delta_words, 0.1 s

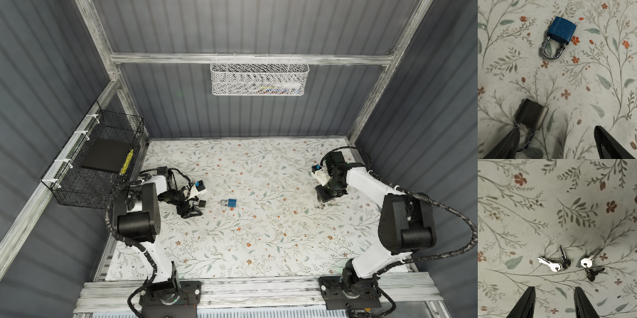R 361 811 485, 0 98 19, 93 -7 36, 39. L -169 844 458, 63 77 11, 32 -13 -94, 77. Camera 890, 1 76 65, 100 -1 0

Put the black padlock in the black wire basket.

R right 1 up 36 near 12 tipaway 0 open 1 L left 3 up 18 away 23 tipaway 1 ccw 23 tipleft 3 open 1
